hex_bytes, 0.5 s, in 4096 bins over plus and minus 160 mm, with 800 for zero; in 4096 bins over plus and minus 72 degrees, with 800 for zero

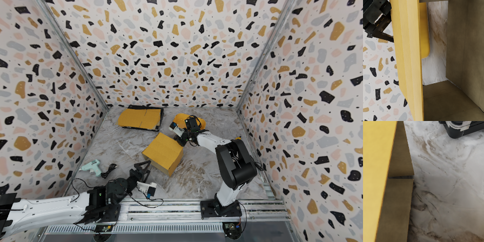R -27 693 434, -65 69 32, 46 3 89, 0. L -162 661 232, 55 31 77, -18 95 -25, 84. Camera 791, 1 77 64, 100 -2 0

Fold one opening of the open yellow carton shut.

8177BB8148038017F2FFF8217769618537E48011E5
